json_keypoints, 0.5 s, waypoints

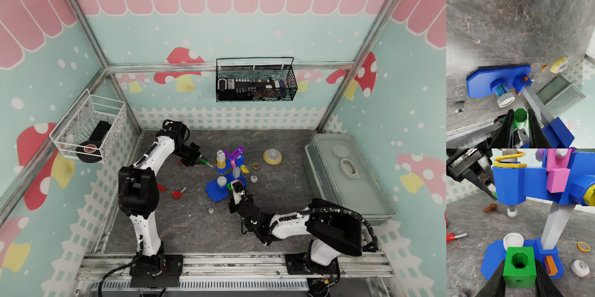R 270 3 124, 90 38 -22, 40 -91 5, 30. L 404 135 147, 11 -64 -76, 67 -52 53, 13. Camera -115 47 883, 63 -1 -78, -1 -100 0
{"right": {"points": [161.9, -42.6, 150.1, 259.6, 26.1, 122.6, 279.6, -19.5, 125.2]}, "left": {"points": [391.1, 211.1, 239.1, 415.0, 126.1, 156.2, 393.0, 143.4, 138.7]}}

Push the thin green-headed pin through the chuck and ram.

{"right": {"points": [201.9, -22.1, 148.6, 296.4, 50.7, 125.5, 314.4, 18.0, 126.4]}, "left": {"points": [428.0, 195.3, 242.3, 436.0, 98.6, 171.0, 428.8, 111.0, 156.4]}}
